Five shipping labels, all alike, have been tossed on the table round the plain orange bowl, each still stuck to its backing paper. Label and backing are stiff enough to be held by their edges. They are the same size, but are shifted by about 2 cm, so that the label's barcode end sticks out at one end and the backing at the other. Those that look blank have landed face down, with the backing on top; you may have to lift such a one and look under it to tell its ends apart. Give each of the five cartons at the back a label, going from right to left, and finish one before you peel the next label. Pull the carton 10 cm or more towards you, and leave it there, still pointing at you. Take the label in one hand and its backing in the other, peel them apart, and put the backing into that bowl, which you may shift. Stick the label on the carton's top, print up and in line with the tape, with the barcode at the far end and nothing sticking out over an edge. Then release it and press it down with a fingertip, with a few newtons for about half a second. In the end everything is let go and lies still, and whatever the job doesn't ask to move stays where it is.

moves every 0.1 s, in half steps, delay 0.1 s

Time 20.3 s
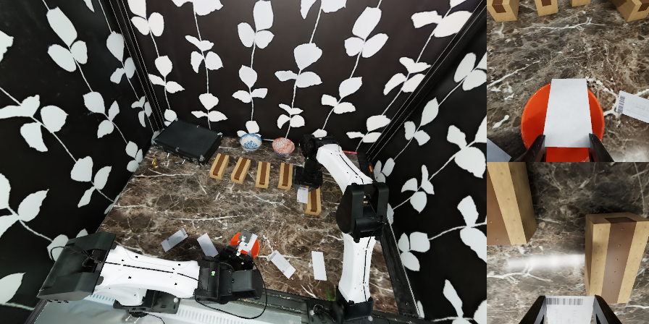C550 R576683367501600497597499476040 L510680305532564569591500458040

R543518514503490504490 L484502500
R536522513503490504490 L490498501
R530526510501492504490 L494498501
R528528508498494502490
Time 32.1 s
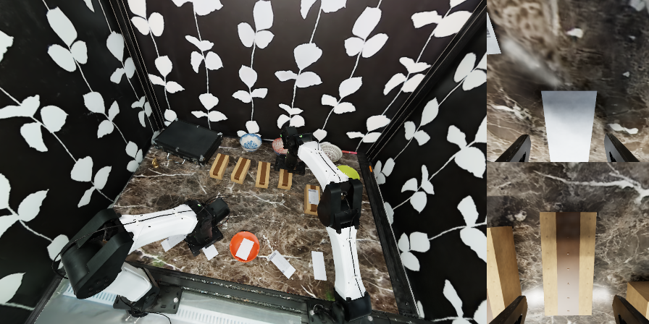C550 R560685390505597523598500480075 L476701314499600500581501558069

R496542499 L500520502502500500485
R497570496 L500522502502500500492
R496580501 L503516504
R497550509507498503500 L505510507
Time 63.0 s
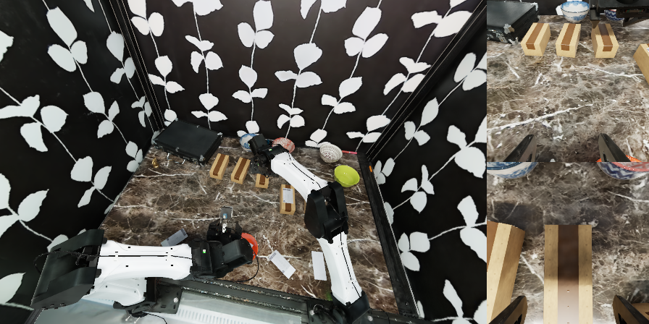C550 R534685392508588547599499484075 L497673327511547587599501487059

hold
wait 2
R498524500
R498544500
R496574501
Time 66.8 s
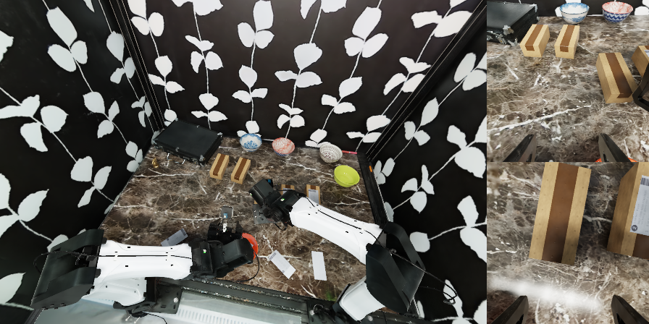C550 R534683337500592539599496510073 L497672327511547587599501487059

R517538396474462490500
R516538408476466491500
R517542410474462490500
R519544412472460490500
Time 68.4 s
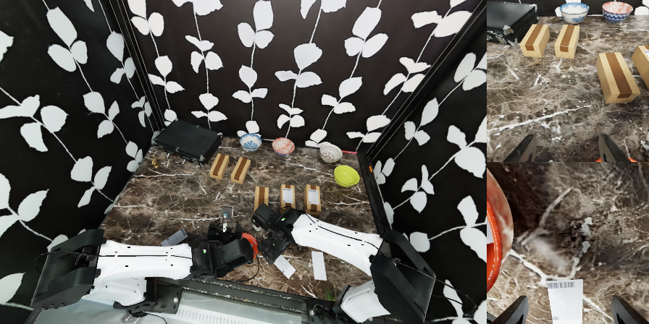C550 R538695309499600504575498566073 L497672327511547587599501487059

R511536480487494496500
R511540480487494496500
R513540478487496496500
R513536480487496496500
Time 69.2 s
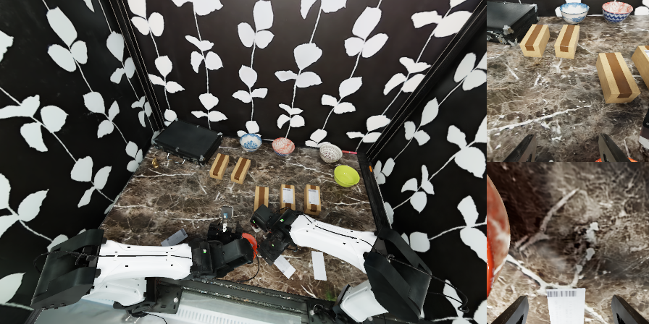C550 R537698309498600504574499567073 L497672327511547587599501487059

R515526478487496494500
R513522480489496496500
R508512487493496497500
R503504493
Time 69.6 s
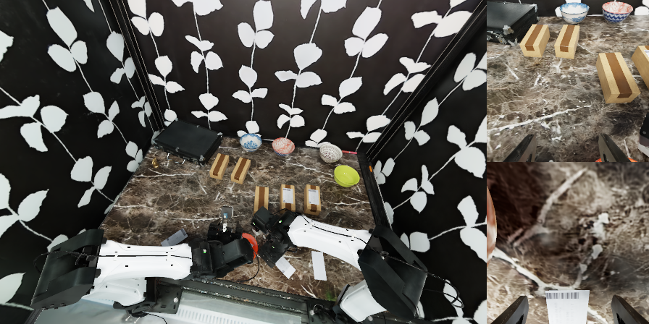C550 R539701307501600499573500568073 L497672327511547587599501487059

hold
hold
R500512500500500500484
R500524500500500500484
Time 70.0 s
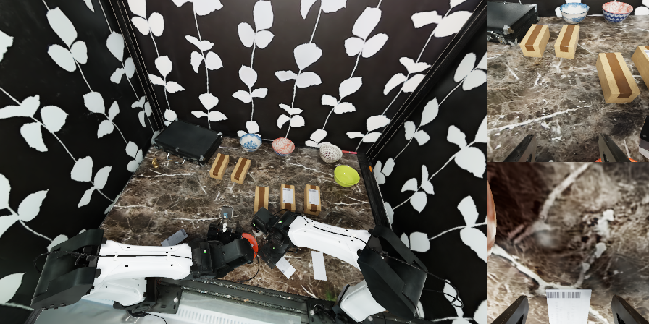C550 R539701307501600499573500569069 L497672327511547587599501487059

R500524500500500500491
R500516502
R500512502
R500512502
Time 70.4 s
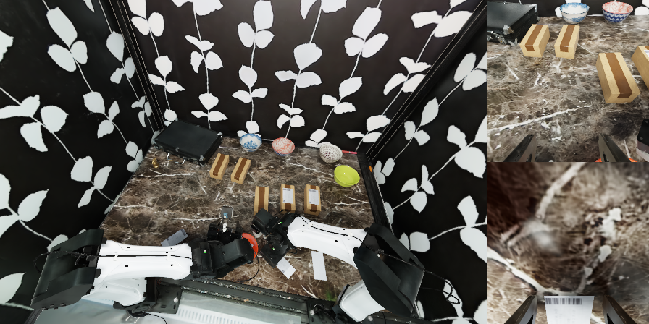C550 R539703306501600498572501569057 L497672327511547587599501487059

R500510502500502500471
R500510502502502500471
R502510500500502498485
R504508499500502498489
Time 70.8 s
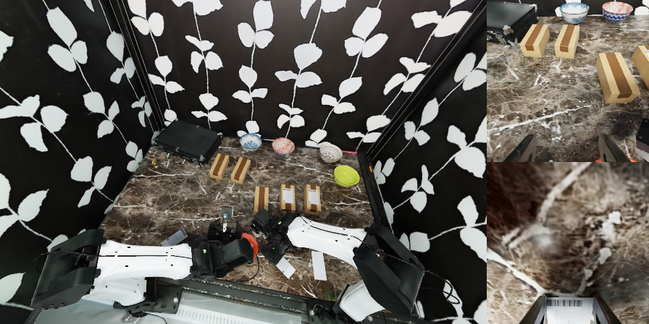C550 R539703307500600498572501569040 L497672327511547587599501487059

R504490499500502498489
R504472499500502498489
R499448506500510498490
R494422515502520500490
R484410541504532501490
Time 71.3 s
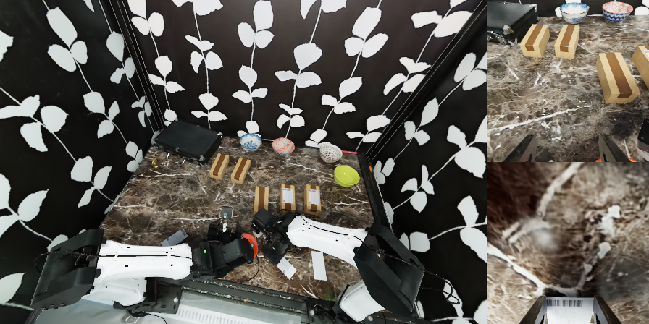C550 R539701307501600497573501568040 L497672327511547587599501487059

R482410553504538501490
R484418557502540500490
R487438559497540496490
R487454559495540493490
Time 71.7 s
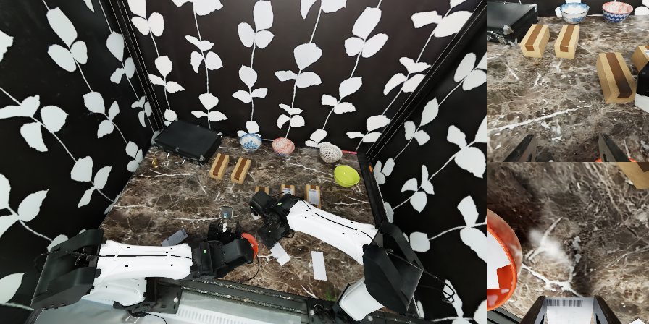C550 R533687318498600501584502554040 L497672327511547587599501487059

R487460561495540495490
R484460565497540496490
R482460567497542496490
R480462568497542496490
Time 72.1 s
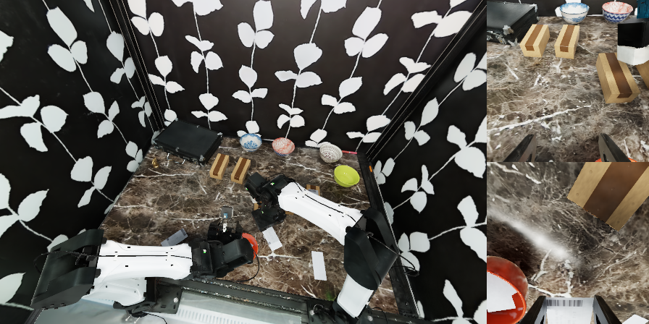C550 R529683330499600500592501538040 L497672327511547587599501487059

R478466568497544496490
R482466567495548497490
R489472548495540497490
R495474535495540497490 L529504494
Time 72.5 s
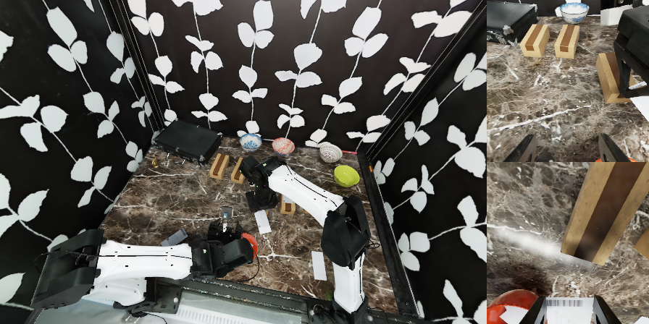C550 R524680342498600501598502522040 L497672327511547587599501487059

R499478518495538495490 L555508488502502500500
R495476521495538497490 L572514483504502499500
R498480514497530496490 L549516487
R503484508497528496490 L537512490508496499500
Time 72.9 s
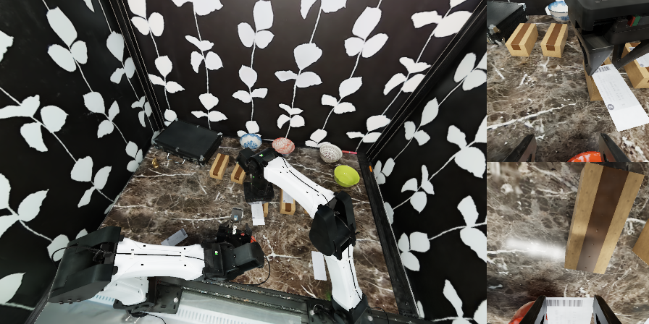C550 R522678348499600500600501504040 L507674325514548587599501483059

R506486499497526496490 L532504495510494499500
R504486499498524498490 L536504495510496499500
R502486502500520498490 L530506496510496499500
R503486504500518498490 L522506497508496499500
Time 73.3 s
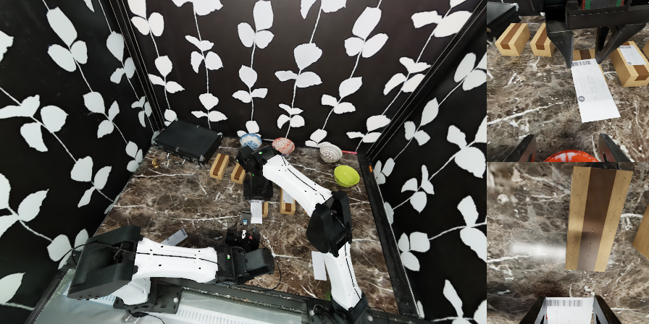C550 R522678348499600499600500495040 L513674323515546587599500483059

R503488504500516498490 L518506497508496501500
R503488504500516498490 L516504498508496501500
R504488501500514498490 L516504498508496501500
R505488503500514498490 L514506498508496501500
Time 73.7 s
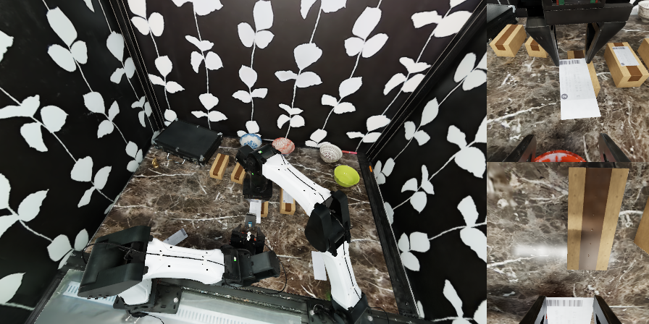C550 R522678349499600498599500490040 L516674323515545588599500483059

R502488502502512498490 L512506498506496501500
R502488502502510500490 L506506499506496501500
R502488502502508498490 L502506500506496501500
R502488502502506498490 L498506500507498503500
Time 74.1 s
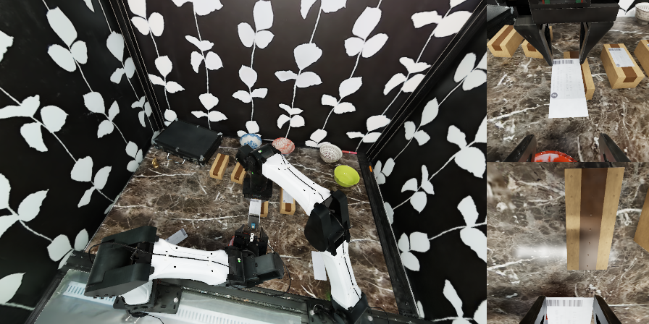C550 R522678349499600498599500487040 L518674323515544589599499484059

R502490502 L498506500505498503500
R504494499 L498508500505498503500
R504498499 L498508500505498503500
L498508500505498503500
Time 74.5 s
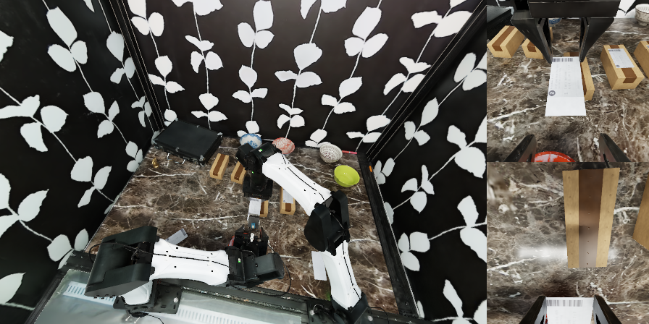C550 R522676349499600498599500485040 L518675323515543589599499484059

L498504500
hold
hold
hold
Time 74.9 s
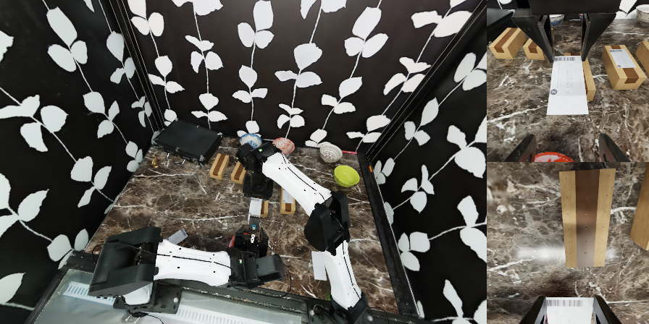C550 R523676349500600499599499484040 L518675323514542590599501485059

hold
L498504498
L498504498
L498504498
L498504500
hold
L500502516
L505500532
L507500549
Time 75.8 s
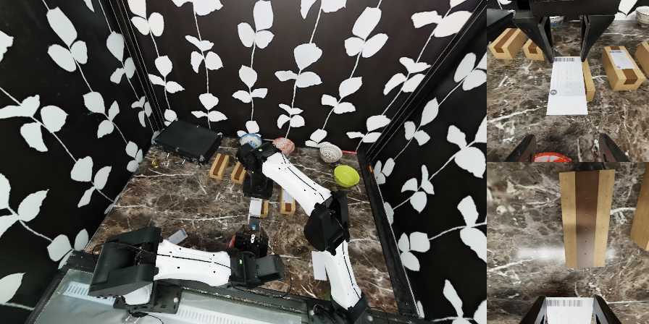C550 R523676349501600499599499484040 L518675323514541590599500485059

L511502559
L512504541
L515504520496506503500
L515502506496508501500
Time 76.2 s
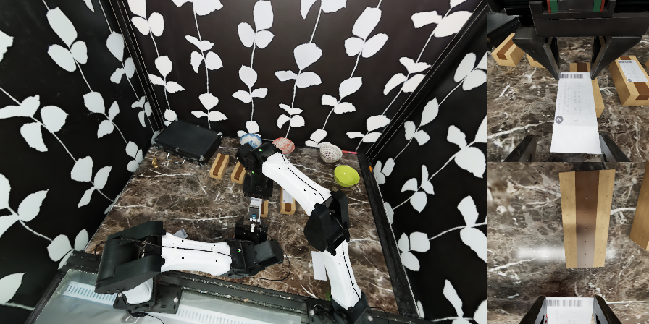C550 R523676349501600499599499484040 L518674332511540591599501488059

L514504500496508501500
L512502500496506501468
L510502499496506501468
L506502497496504501484
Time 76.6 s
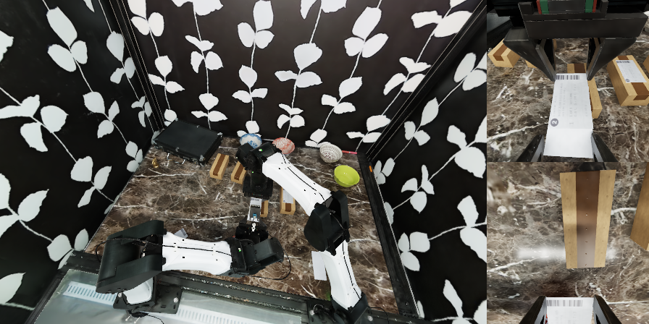C550 R522676349500600499599500484040 L519675331512541591599500487042

L505502493496504501488
R502498498 L503508491504502499488
R502496498 L502512490512502498488
R502490500 L502526486522502497490
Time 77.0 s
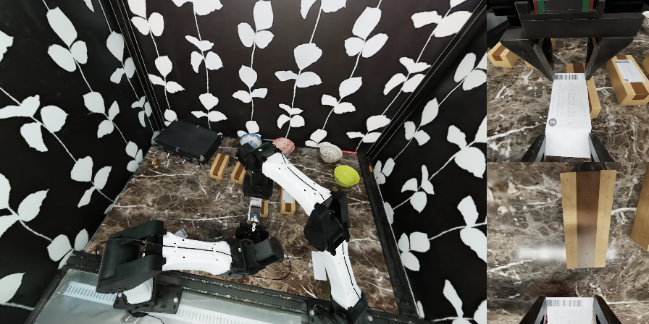C550 R523676349500600499599499484040 L519675331513539591599499486040

R500484500 L499536482528502498490
R508494525 L490516459516498498490
R519508546498498500490 L481482442503492493490
R523516545 L482460448497490490490
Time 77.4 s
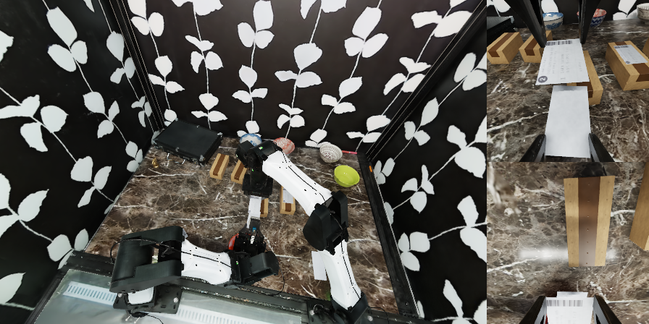C550 R522674352499600501599501485040 L518683325515535592598505482040

R531532546496496499490 L465452445489488492490
R530538540496494499490 L447454443485484494490
R525542545498492500490 L436460435480484499490
R518534538498492500490 L443468446484488500490
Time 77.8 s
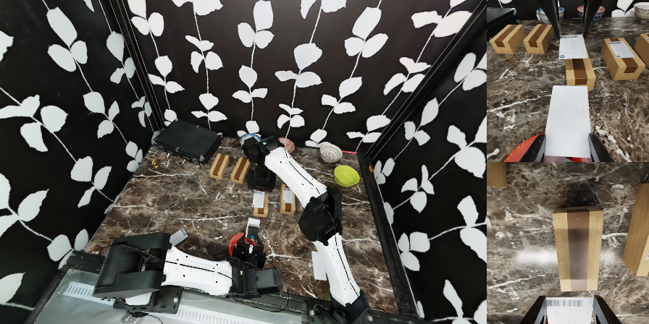C550 R527679359500600499599499485040 L517678316514540590599501484040

R513532530500494502490 L439484455482488503490
R507526521503494504490 L439492461481488505490
R503522518503494504490 L447492459480490503490
R504524516500494502490 L456488462482492501490
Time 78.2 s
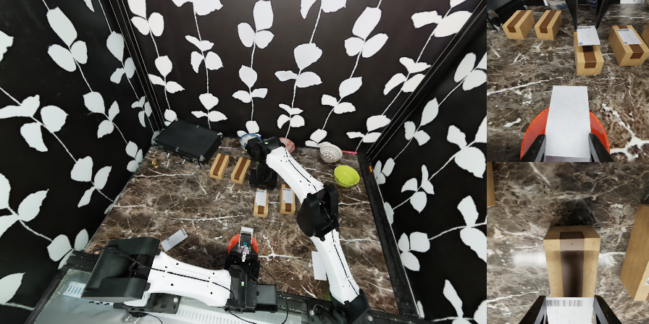C550 R529685364501600498599499487040 L510678307510550586599501488040

R504520516 L461486470486492498490
R504522514 L466484475488492498490
R501516510 L475484484491494497490
R501512508 L482488489490494498490
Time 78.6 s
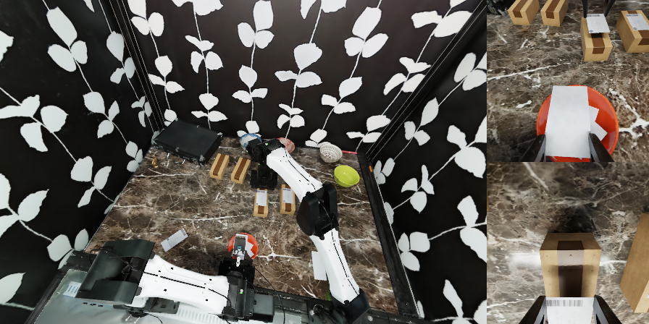C550 R530687365501600498599499489040 L506679303508555583599501490040

R501514506500498502490 L485492492488494498490
R501516504500496502490 L487496494484494500490
R503520504 L487498494482492501490
R504520501 L489498496482494499490
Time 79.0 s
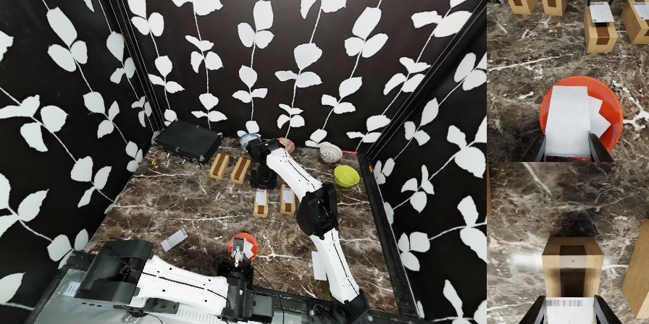C550 R530688366500600499599499490040 L505681302507560580600501490040

R503514504 L490492498488494500490
R502510502 L490488500492496499490
R502506502 L492484499
R502506500 L492482501
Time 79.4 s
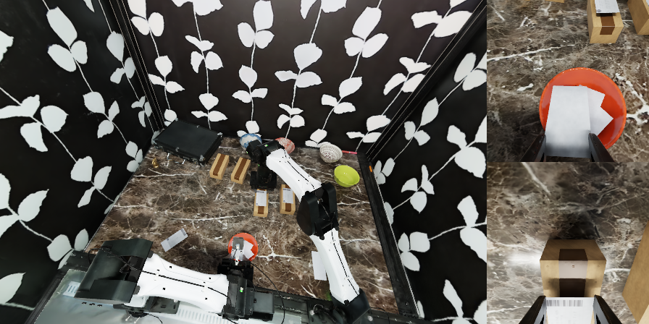C550 R530689366500600499600499490040 L505682301505565576600501492040

R504506499 L492480503
L492480503
L492482503
R498494500 L494488503
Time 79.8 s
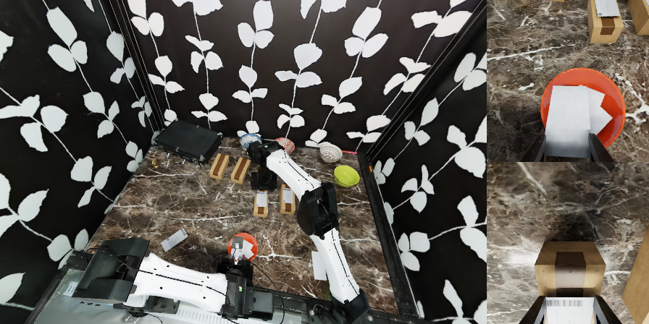C550 R530691366501600498600499490040 L505681301506566575600500492040

R496492501 L494496503
R496492499
R496492499
R498492498
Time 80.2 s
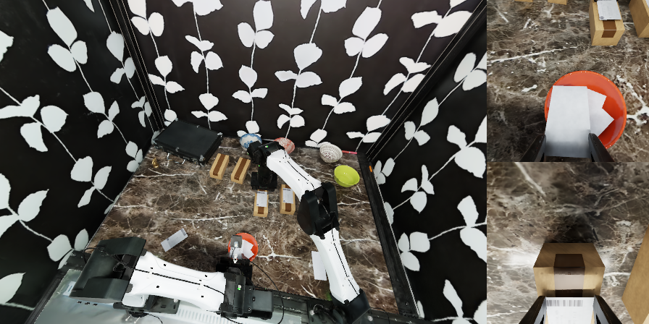C550 R531691366501600498600499490040 L504680301505566575600501493040

R498492498
R498492500 L510500502
R498492500 L517500506
R498492500 L524500509
R498492500 L524504509
R500494500 L523510507
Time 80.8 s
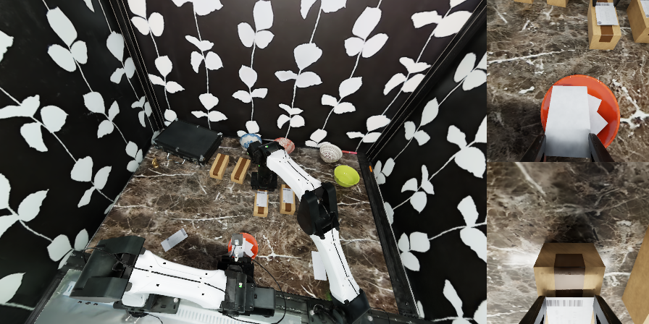C550 R531691366501600498600499490040 L506678302506566575600498495040

R500494500 L523512507503504506490
R500494500 L525512506503504506490
R498494500 L521512505
R500494500 L517510504
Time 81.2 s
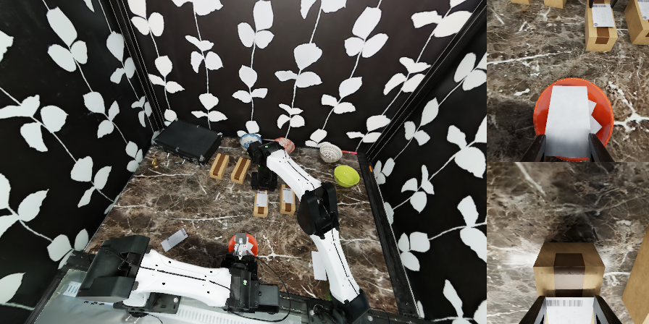C550 R531691366501600498600499490040 L508679303505566575600498495040

R500494502 L510510502
R500496502 L509510503
L509510503
L509510503
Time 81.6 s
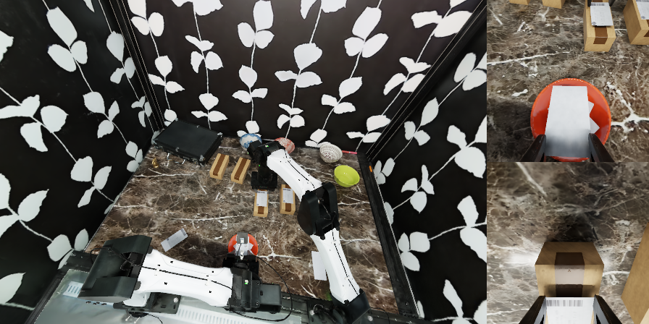C550 R531690366500600498600499490040 L509679303505566575600499494040

L509508503
L506504501
hold
hold
